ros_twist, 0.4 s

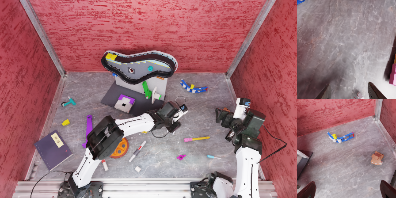R 301 -376 227, 87 2 -50, -10 -97 -21, 91. L 327 -159 79, 33 -57 -75, -86 -51 1, 52. Camera -132 21 962, 57 -3 -82, -1 -100 3

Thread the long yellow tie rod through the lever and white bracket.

right_twist: {linear: {x: 0.000, y: 0.000, z: -0.003}, angular: {x: 0.01, y: 0.01, z: 0.00}}
right_gripper: {position: 0.091}
left_twist: {linear: {x: -0.094, y: -0.031, z: 0.034}, angular: {x: 0.26, y: 0.25, z: -0.52}}
left_gripper: {position: 0.053}
